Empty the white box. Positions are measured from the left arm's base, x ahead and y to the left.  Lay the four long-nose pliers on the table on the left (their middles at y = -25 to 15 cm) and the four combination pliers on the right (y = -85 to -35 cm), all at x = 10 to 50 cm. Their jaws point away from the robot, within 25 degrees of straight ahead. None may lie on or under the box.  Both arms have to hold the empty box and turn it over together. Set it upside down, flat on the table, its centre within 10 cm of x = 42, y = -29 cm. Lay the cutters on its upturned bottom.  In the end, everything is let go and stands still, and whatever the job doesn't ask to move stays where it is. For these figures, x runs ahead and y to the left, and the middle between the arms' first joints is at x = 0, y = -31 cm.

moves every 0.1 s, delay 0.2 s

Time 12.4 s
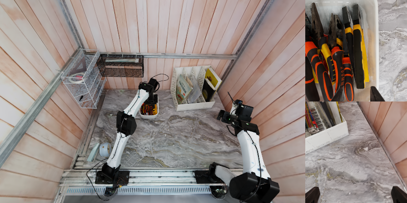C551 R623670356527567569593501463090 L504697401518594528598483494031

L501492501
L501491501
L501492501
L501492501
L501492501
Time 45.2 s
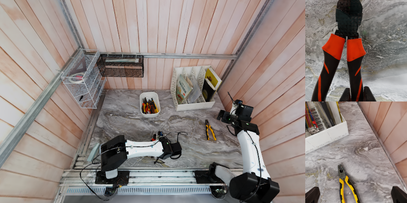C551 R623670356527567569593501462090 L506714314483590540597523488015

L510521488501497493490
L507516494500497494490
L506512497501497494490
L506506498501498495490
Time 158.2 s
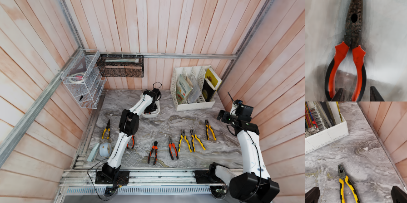C551 R623670356527567569593501462089 L498719397494598521593498536031

L497512510503498498500
L497512507
L497510505
L497508503
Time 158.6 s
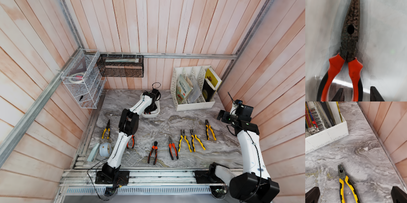C551 R623670356527567569593501462089 L498722400495597524593495538031

L497507502
L496507501
L496507500
L496507500
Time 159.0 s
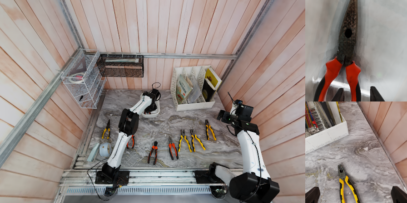C551 R623670356527567569593501462089 L498722401496597525593494538031

L496505500
L498504500
L500503499
L501502499
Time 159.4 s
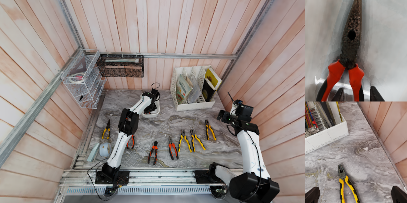C551 R623670356527567569593501462089 L497723401495597525592495538031

hold
hold
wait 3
L501501499499500500469
L501501499499500500469
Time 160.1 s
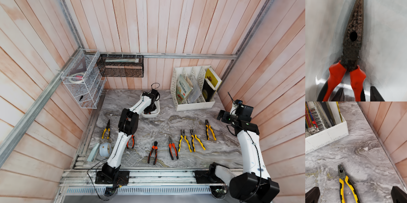C551 R623670356527567569593501462089 L497724401495597525592495539031

L501501499499500500487
L501501499499500500488
L501501499499500500488
hold
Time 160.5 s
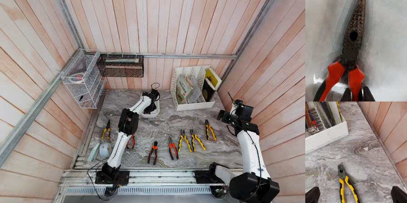C551 R623670356527567569593501462089 L497724401495597525592494539013

hold
hold
hold
hold
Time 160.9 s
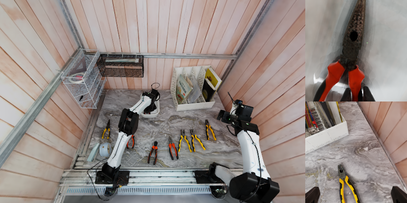C551 R623670356527567569593501462089 L497724401495597524592495539013

L500490500
L500479500501500500490
L500464500
L500452500503500501490
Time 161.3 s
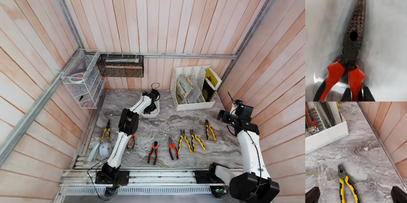C551 R623670356527567569593501462089 L497723401495597523592495539013

L499437494506500502490
L497430485507500505490
L494425466508499510490
L493408454513499514490
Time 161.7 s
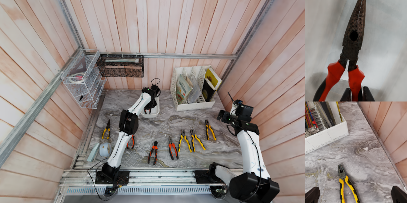C551 R623670356527567569593501462089 L498712400495597524592495539013

L490410447515500510490
L486423446515500506490
L481452449512500503490
L482472455510500501490
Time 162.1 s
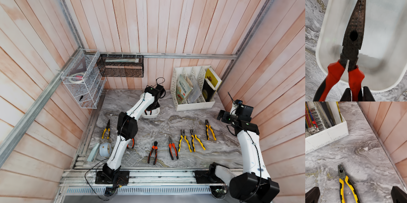C551 R623670356527567569593501462089 L498692382488595529594501535013

L487485456510501498490
L492487454511503496490
L495490449512504493490
L496492447512504491490
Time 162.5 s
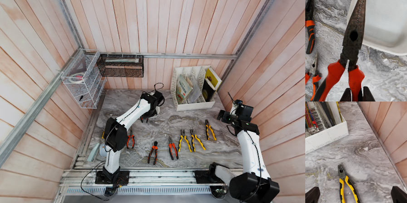C551 R623670356527567569593501462089 L492692364486595529594504533013

L496504444511504491490
L497515443509504491490
L499529447506504492490
L501536454505503492490
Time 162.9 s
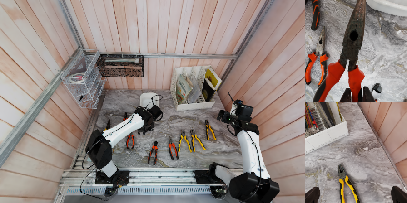C551 R623670356527567569593501462089 L489696342493594532596499526013

L502538467504501494490
L503538476504500495490
L505531485506499495490
L505526488506498495490
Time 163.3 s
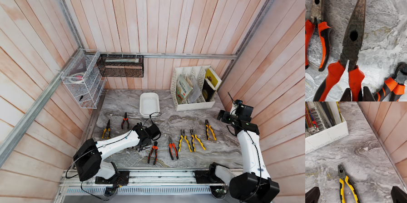C551 R623670356527567569593501462089 L486711325493595529598500522013

L505519494507498495490
L504516499507498495490
L502512503506498496490
L501509505506498497490
